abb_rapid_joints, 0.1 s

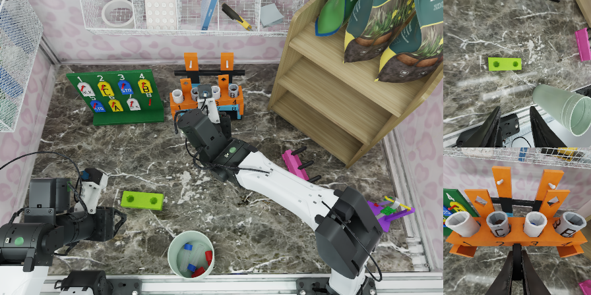R joints 48 111 88 -14 36 23, 428 28 198, 86 9 -50, 11 -99 2, 13. L joints 0 47 49 -72 20 0, 163 246 170, 32 -34 -88, -12 -94 32, 42. Camera 21 -1 896, 40 -1 -91, 0 -100 1
T_ROB_R: MoveAbsJ [48.5,111.1,88.2,-14.4,36.3,23.2], vmax, fine, tool0;
T_ROB_R: g_MoveTo 12.9;
T_ROB_L: MoveAbsJ [0.0,47.2,49.2,-71.7,19.8,0.4], vmax, fine, tool0;
T_ROB_L: g_MoveTo 41.9;

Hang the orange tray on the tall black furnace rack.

T_ROB_R: MoveAbsJ [47.4,114.6,94.2,-15.0,41.7,25.0], vmax, fine, tool0;
T_ROB_R: g_MoveTo 0.0;
T_ROB_L: g_MoveTo 41.6;
